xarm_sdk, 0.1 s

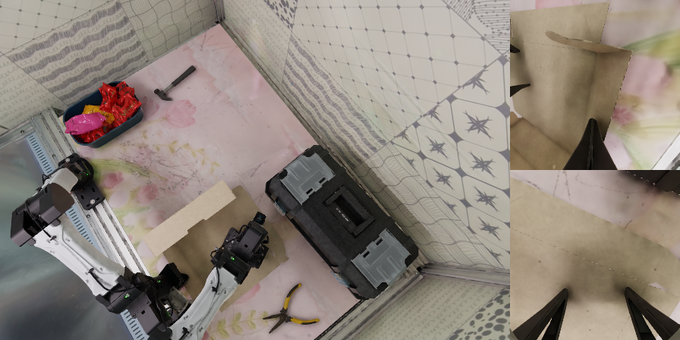R 326 -189 16, 27 12 -96, 41 -91 0, 80. L 113 -159 38, 42 -15 -89, -90 -20 -39, 0. Camera 329 -209 938, 16 21 -96, 80 -60 1
right.set_servo_cartesian([326.2, -189.0, 15.8, 180.0, -17.0, 24.3])
right.set_gripper_position(738)
left.set_servo_cartesian([112.6, -158.8, 37.5, -156.6, -12.8, -83.1])
left.set_gripper_position(0)

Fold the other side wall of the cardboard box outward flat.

right.set_servo_cartesian([325.4, -189.0, 1.8, 180.1, -16.3, 24.8])
right.set_gripper_position(742)
left.set_servo_cartesian([103.9, -160.4, 18.8, -157.6, -13.7, -81.7])
